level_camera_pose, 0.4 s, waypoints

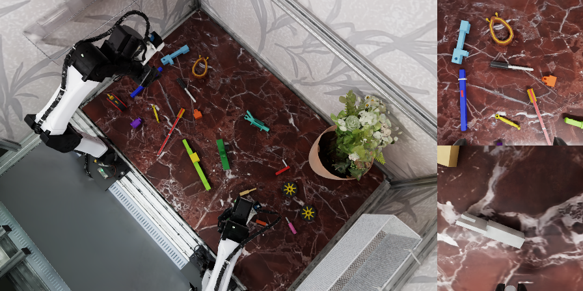R 52 1103 -46, 2 99 11, 60 7 -80, 7. L -214 841 433, 36 86 35, 70 -1 -72, 60. Camera 1166, 0 98 21, 100 0 0
R513776239502599511560507420007 L447710358536586535570499428060

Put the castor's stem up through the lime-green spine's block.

R525771248526593527578496438000
